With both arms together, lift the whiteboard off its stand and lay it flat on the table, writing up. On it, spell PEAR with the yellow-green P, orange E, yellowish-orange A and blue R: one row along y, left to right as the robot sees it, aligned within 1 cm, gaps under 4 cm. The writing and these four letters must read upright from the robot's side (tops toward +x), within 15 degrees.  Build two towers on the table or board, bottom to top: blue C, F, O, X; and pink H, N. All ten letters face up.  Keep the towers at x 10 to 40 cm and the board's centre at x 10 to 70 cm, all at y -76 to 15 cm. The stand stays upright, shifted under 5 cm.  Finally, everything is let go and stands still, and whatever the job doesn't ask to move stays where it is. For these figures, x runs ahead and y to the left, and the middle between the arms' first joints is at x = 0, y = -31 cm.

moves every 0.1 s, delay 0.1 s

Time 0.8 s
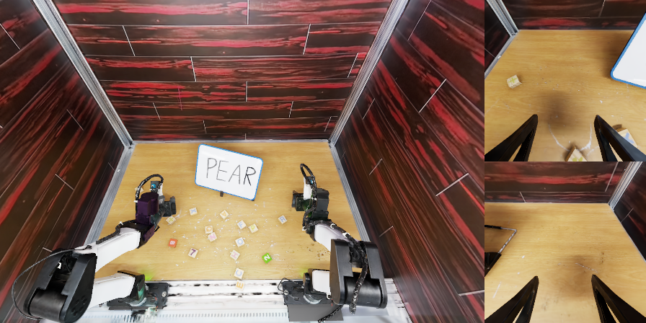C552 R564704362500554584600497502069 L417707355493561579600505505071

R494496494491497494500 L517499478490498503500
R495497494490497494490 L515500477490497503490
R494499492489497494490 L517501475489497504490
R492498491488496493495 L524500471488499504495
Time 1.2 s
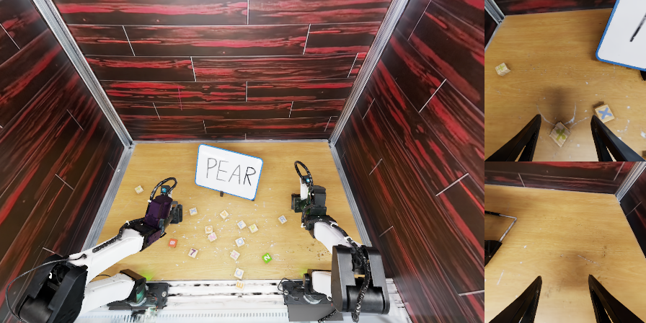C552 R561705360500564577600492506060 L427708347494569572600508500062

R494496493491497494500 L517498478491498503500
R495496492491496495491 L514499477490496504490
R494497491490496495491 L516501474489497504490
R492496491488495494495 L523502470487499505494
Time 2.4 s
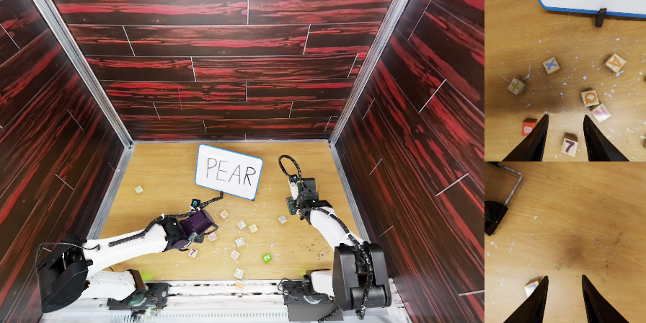C552 R555707353500585552597486522046 L453709325496587549598512487046

R493501491489495496500 L519502474489501503500
R495502489489495496500 L517503474488500503500
R494503488487494496500 L518503471487501504500
R492502488486493496500 L525503467486502504500
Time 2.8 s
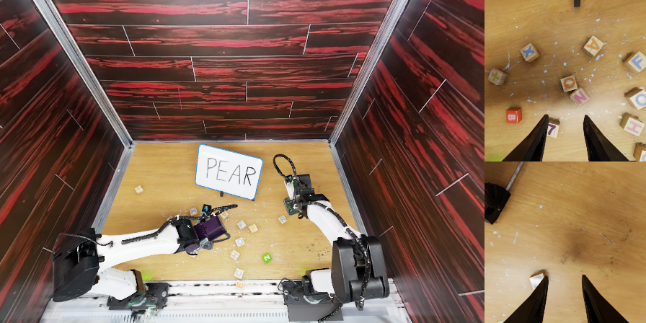C552 R552709350500591542595487528046 L462709317497592540598511482046

R493501490489494497500 L519503472488502504500
R494501488488494497500 L517503473488501504500
R493502487487494497500 L517503471487502504500
R491502487485493497500 L524503468486503504500
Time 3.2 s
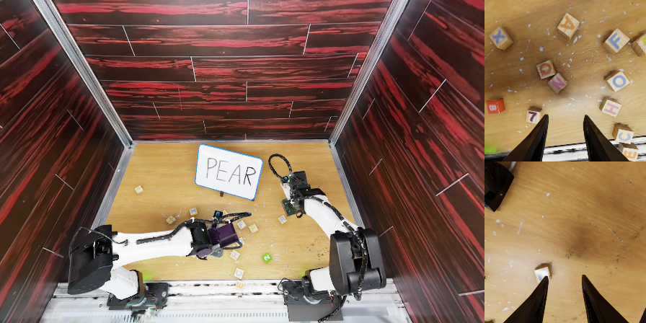C552 R550710349500594534593488534046 L471710310499595532597509476046

R493501489488494498500 L518502472488502504500
R493501487488493498500 L517503472488502504500
R493501485487493498500 L517503470487502505500
R490502485485492498500 L523503467486503504500
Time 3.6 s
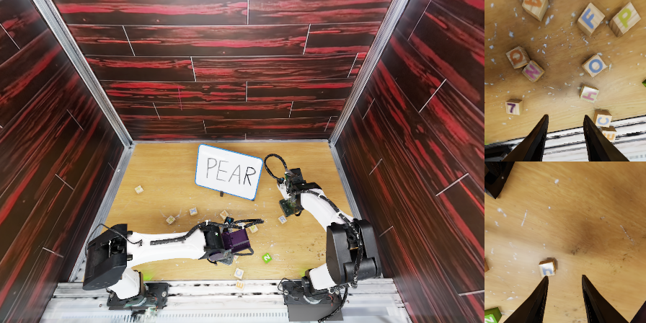C552 R548711346501598522591490540046 L481711302501598520595506471046

R492501487487493499500 L517502472488503504500
R492501486487493500500 L513502474489502504500
R492500485487493500500 L509502477489502505500
R491500486488493501500 L511503478490502505500
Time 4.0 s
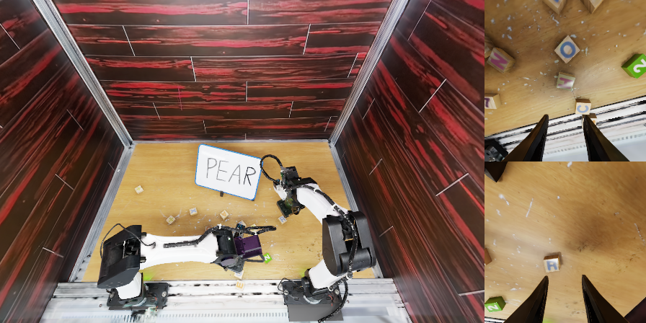C552 R547712344502599513589492545046 L489711295502599512594502466046

R491500487489494501500 L509503479491502505500
R493499487490495501500 L505503482492502505500
R493498489491495501500 L502502485493501505500
R494498491492496501500 L498501489495500505500
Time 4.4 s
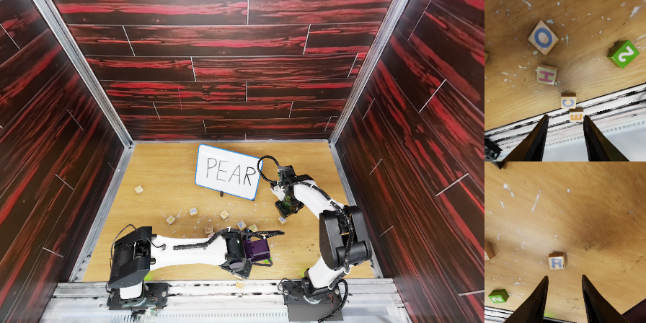C552 R545713343502600506587495549046 L495712290503600505593499463046

R495501492494497501500 L496504491496500505500
R495503492495497501500 L494507493497500505500
R495505492495497502500 L494510494497500505500
R495508492495497502500 L495512494498500505500
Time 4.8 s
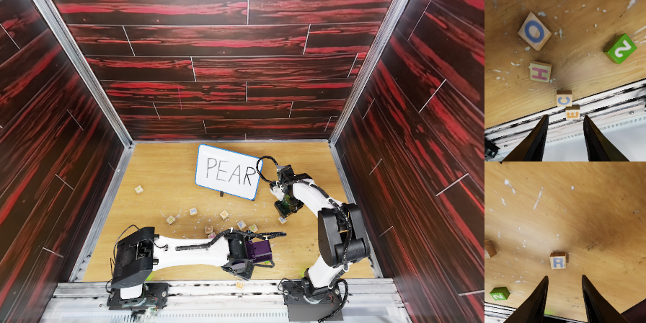C552 R545713343502600503586497550046 L496712288503600502593498463046

R496510492495498501500 L495513494498500505500
R497508492496498501500 L494511495498500505500
R497505492496498501500 L493509496498500505500
R497503492496498501500 L491507496498499505500
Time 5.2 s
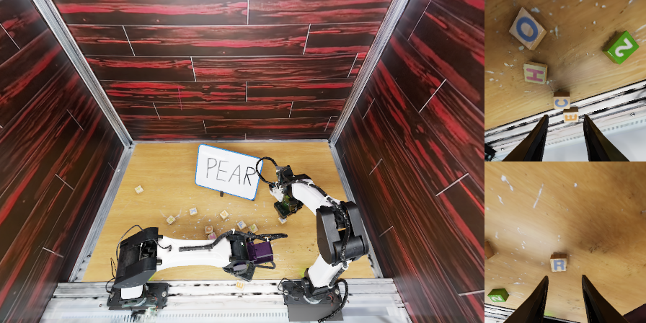C552 R545715342502600502586497551046 L497714288503600502593498462046

R497503492496498501500 L491507496498499505500
R497503492496498501500 L490507496498499506500
R497503491496498501500 L490507496498499506500
R497502492496498501500 L490506497498500505500
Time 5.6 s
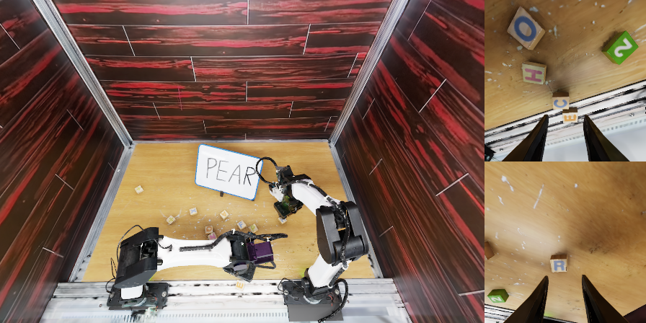C552 R544715342501600502586498551046 L497715288502600501593498463046

R498502493497499501500 L492504497499500504500
R499501495 L494501498
R500500496 L496500499
R500500497 L498500500
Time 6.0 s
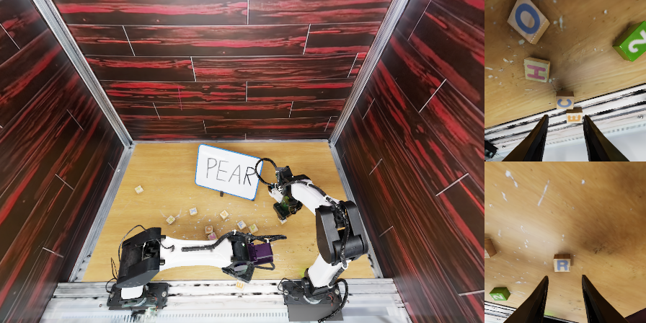C552 R544716341500600500585500552046 L495715287499600500593501463046

hold
hold
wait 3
R499509500 L501510501
R498519500 L501519502
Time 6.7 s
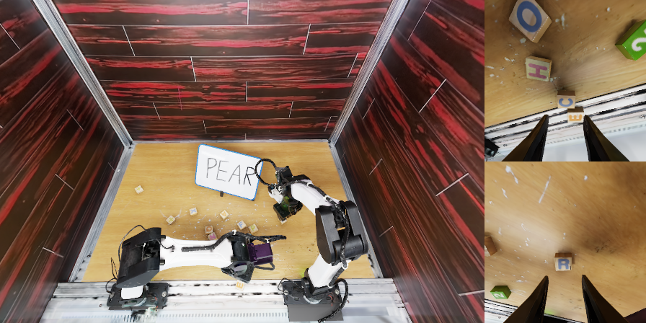C552 R544716340501600499585500552046 L494716287499600500593501463046

R498524501 L502525502
R497524505 L505524503
R497517509504500501500 L508517503501500497500
R497511510505500501500 L509511504501500496500
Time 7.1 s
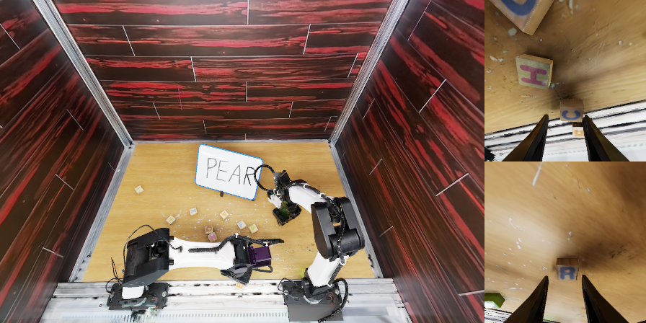C552 R543724338501600496585501553046 L493724286495600499593504463046

R498506510504501501500 L508505504501499496500
R498502509503501501500 L507502503501499497500
R498501508503501500494 L506501502501500498495
R499500507503501500494 L505501503501500498495
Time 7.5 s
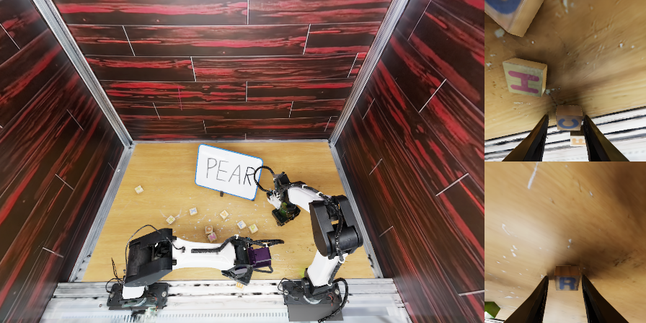C552 R543725338501600497585501553044 L493725287497600499593503463044

R499500507503501500493 L505500503501500498494
R499499506 L505500503
R500499505502501500495 L504500502
R500500504 L503500502
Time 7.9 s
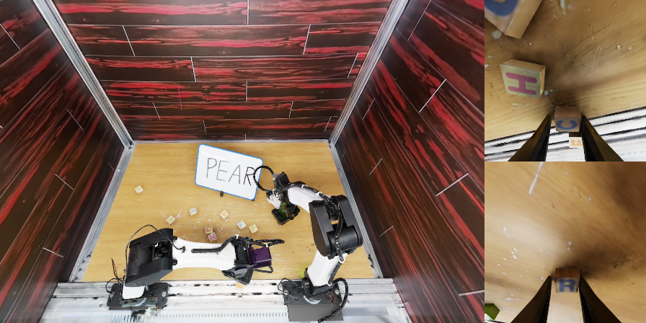C552 R543725339501600498585500553036 L494725287498600500593502463039

R500499503501501500478 L502500502500500499495
R500499502501501500479 L501500502500500500495
R501500502500500500487 L500500501500500500478
R500500502500500500487 L500500500500500500480
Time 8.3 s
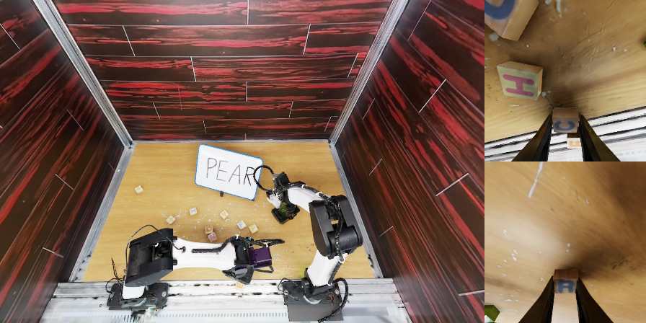C552 R543725340501600499585500553028 L495725287499600500593501463029

R500487501500500500487 L500499500500500500486
R500474501 L500499500500500500486
R505467513500505500490 L500488500500500500486
R510465524501509500490 L500478500
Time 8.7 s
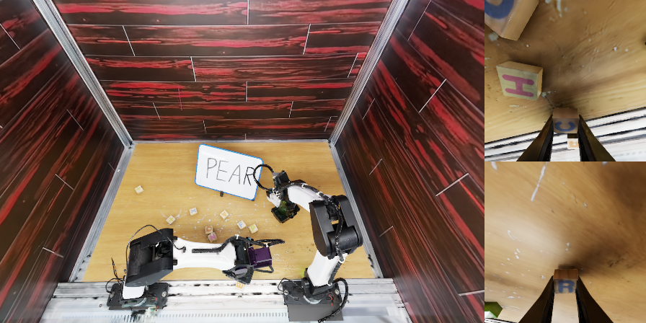C552 R542723341501600498585500553028 L495725287499600500593501463029

R512469527501511500490 L501472500
R516482528498513499490 L491470507
R516494526495513499490 L479470513
R518499530495514499490 L469471519
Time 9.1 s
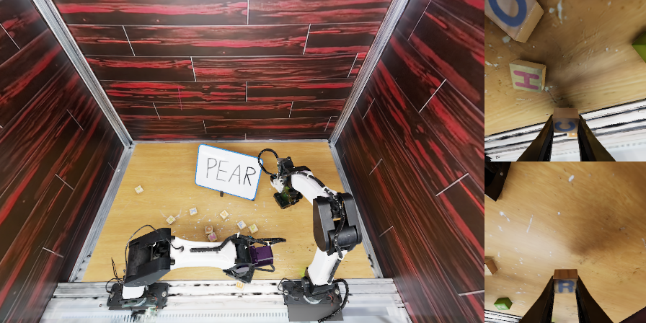C552 R545714353500600503590499543028 L494721287498600500593502463029

R514498520496510499490 L473478516
R513497522498510500490 L470487516
R513498524497511500490 L466493517
R516500533498513500490 L459495522
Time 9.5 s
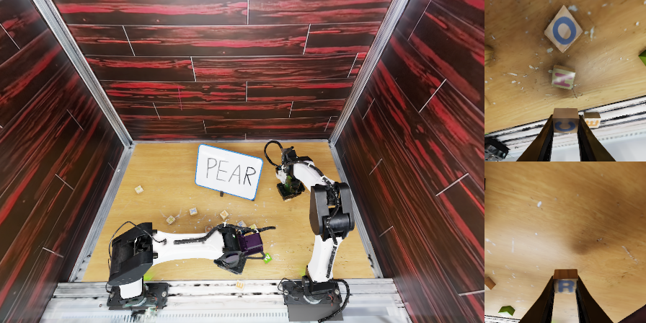C552 R549714362500600501595500533028 L486716293498600499593502464029

R514500526498511500490 L471492519501502498490
R512506517497510500490 L479497517501503496490
R508510510497508500490 L484503514502504496490
R507513510497507500490 L483507512501504497490
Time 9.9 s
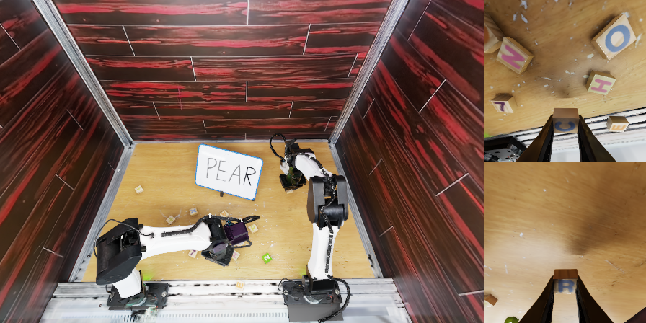C552 R553716372500600501598500522028 L475717299496600498594503465029

R506513509498506500490 L486505513501503497490
R507509510499506500490 L492502511502502496490
R506507507500504500490 L497502508502502495490
R504506506 L500502505502502496490
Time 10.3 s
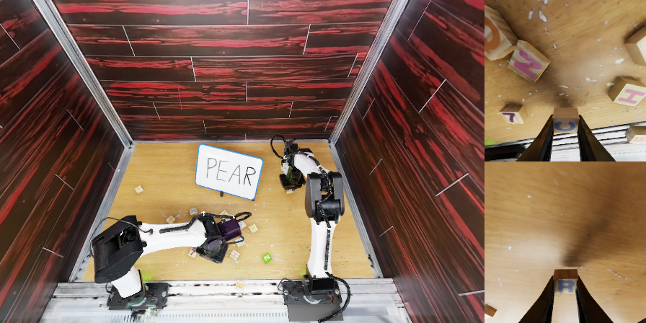C552 R554721375500600498599500517028 L470721302495600498593504464029

R503507503 L502502503502502496490
R502508502 L503503503502501496490
R502510501 L501505502502501497490
R502512499 L500506502
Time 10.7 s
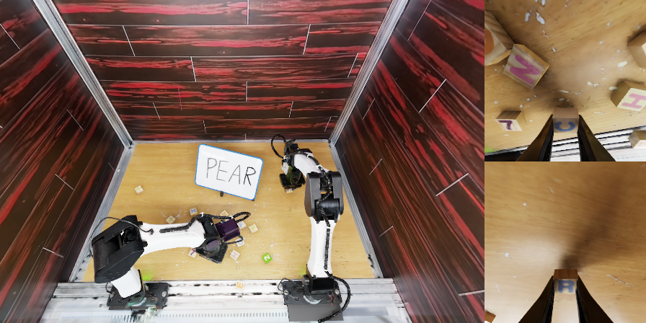C552 R554722377500600500599500516028 L470723302497600499593502463029

R503511497 L500504502
R503509496 L500502502
R503506497 L500501502
R503505497
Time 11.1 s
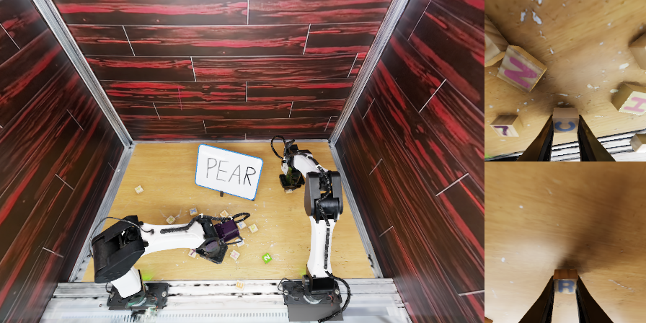C552 R554724377500600500599500516028 L470724303499600499593501463029

R502505496 L498500501
R502504496 L498500501
R502503497
R501501499
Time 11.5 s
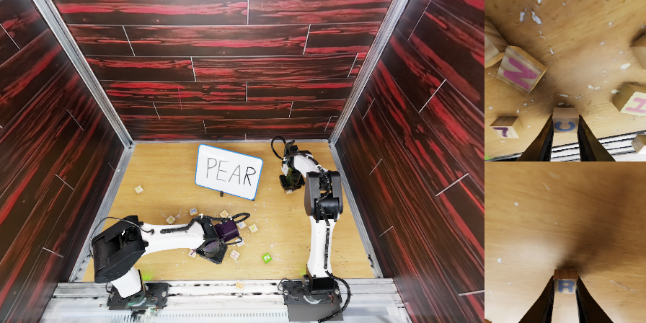C552 R555725376500600499599500515028 L470725303499600500593501462029

hold
hold
hold
R500500499500500500521 L500499500500500500520
R500500499500500500521 L500499500500500500520
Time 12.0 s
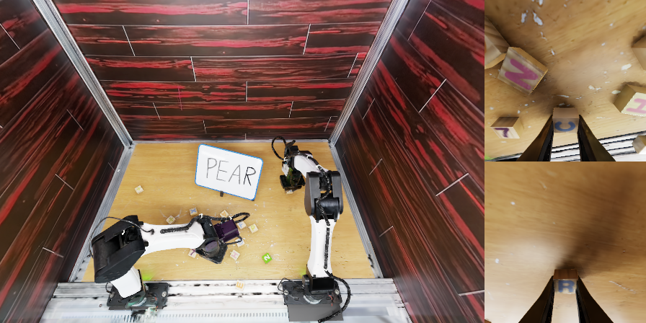C552 R555725376500600499599500515030 L470725303499600500593501462031

R500500499500500500516 L500499500500500500515
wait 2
R500498501
R500485501 L500486500
R500471501 L500473500
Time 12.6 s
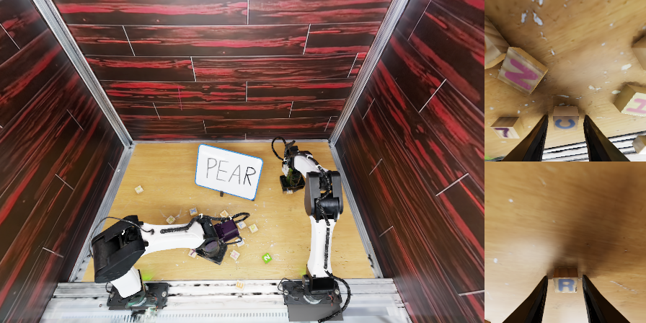C552 R555725375500600498599500515048 L470724303498600500593501462047

R496459501505501501500 L499460510503500495500
R493450503510501502500 L498453520507501490500
R488452502517502504500 L492460531511502486500
R485459500521503506500 L490470536512504486500
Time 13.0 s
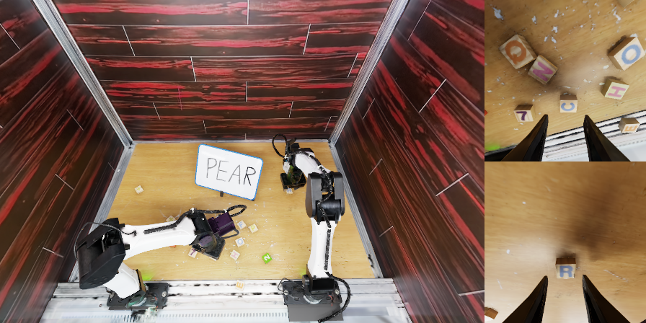C552 R555717375500600503599500513048 L469711308508600506593495463047

R484472502519502505500 L491485529510505489500
R481476509521502506500 L493491531511506489500
R479476515524502507500 L496490535512507486500
R482476513522502507500 L500488533512506486500
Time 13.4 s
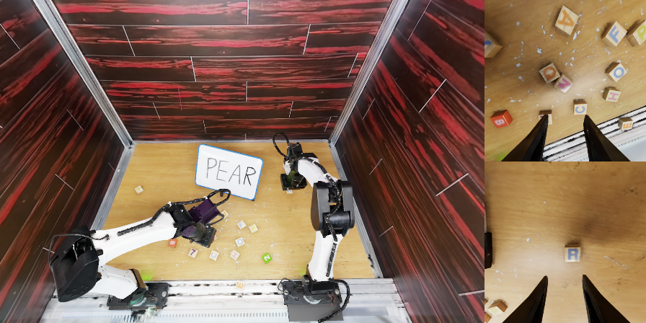C552 R551713371496599516599502511048 L462708318517597516592490462047

R481470515525502507500 L503485535513507484500
R480468518527502508500 L505484536514508482500
R482472515524501507500 L505486532512508484500
R481469517525502508505 L505483536514508483500
